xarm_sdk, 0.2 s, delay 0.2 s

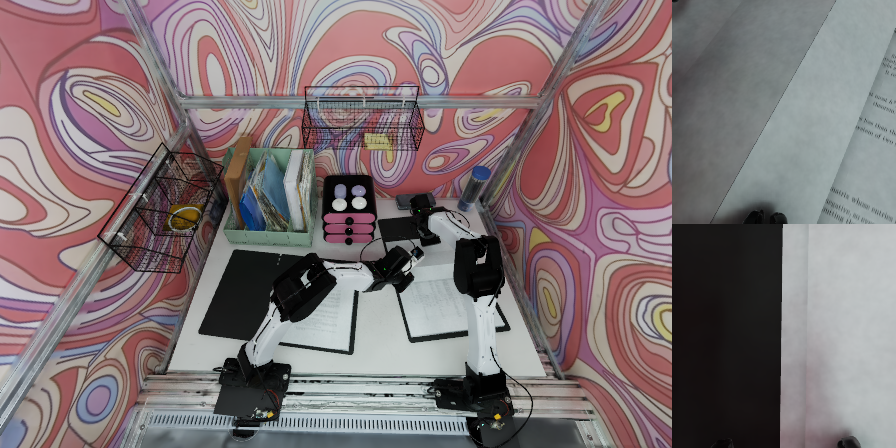R 521 -245 27, 38 -34 -86, -92 -20 -33, 43. L 345 -146 37, 45 -58 -67, -79 -61 0, 2. Camera -143 38 891, 63 8 -77, 9 -100 -2
right.set_servo_cartesian([521.1, -245.4, 27.3, -159.1, -23.0, -86.4])
right.set_gripper_position(379)
left.set_servo_cartesian([345.5, -146.5, 36.7, -179.7, -47.6, -52.8])
left.set_gripper_position(18)

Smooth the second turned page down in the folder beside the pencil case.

right.set_servo_cartesian([525.6, -244.2, 44.0, -161.2, -22.7, -85.6])
right.set_gripper_position(390)
left.set_servo_cartesian([336.7, -132.3, 74.7, -179.9, -46.0, -52.7])
left.set_gripper_position(14)
